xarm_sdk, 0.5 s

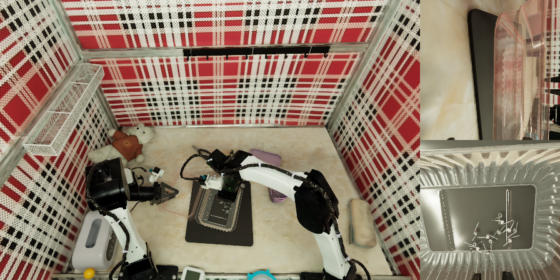R 268 43 84, 1 12 -99, 96 -27 -3, 17. L 295 261 49, 21 -90 -39, -9 -41 91, 48. Camera -148 64 899, 66 5 -75, 5 -100 -3
right.set_servo_cartesian([267.9, 43.3, 84.3, -178.5, -6.5, 74.0])
right.set_gripper_position(150)
left.set_servo_cartesian([295.2, 261.3, 48.9, 113.2, -9.5, 9.4])
left.set_gripper_position(428)

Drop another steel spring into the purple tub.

right.set_servo_cartesian([261.7, 52.8, 75.3, -180.0, -6.0, 74.7])
right.set_gripper_position(155)
left.set_servo_cartesian([295.0, 261.1, 49.0, 113.1, -9.4, 9.4])
left.set_gripper_position(431)
